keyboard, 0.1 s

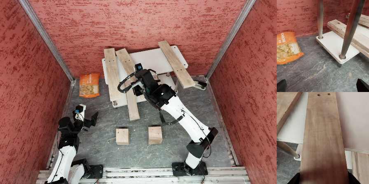R -7 636 482, -31 59 74, 92 -1 39, 61. L -309 815 405, 34 27 90, 94 -1 -35, 93. Camera 1005, -1 83 56, 100 2 0

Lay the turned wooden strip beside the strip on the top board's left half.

R> s1 x13 L> x1
